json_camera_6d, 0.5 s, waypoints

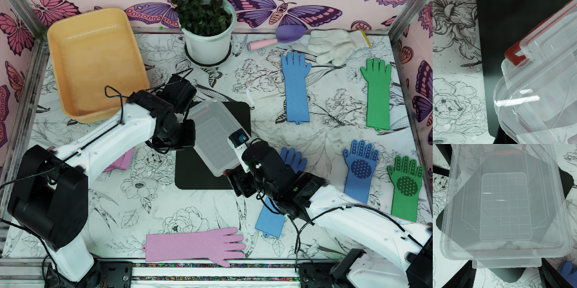R 62 54 817, -39 -20 90, 82 -52 24, 69. L -90 -1 860, 16 27 95, 99 -7 -15, 0. Camera 864, 1 -38 -93
{"right": {"position": [0.062, 0.054, 0.817], "rotation": [-0.426, -0.829, -0.362, 0.819, -0.523, 0.236], "gripper": 0.069}, "left": {"position": [-0.090, -0.001, 0.860], "rotation": [-0.027, -0.959, 0.281, 0.986, -0.072, -0.149], "gripper": 0.000}}

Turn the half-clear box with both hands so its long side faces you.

{"right": {"position": [0.077, 0.041, 0.822], "rotation": [-0.633, -0.641, -0.433, 0.562, -0.766, 0.312], "gripper": 0.056}, "left": {"position": [-0.079, 0.008, 0.841], "rotation": [-0.031, -0.982, 0.187, 0.990, -0.056, -0.129], "gripper": 0.000}}
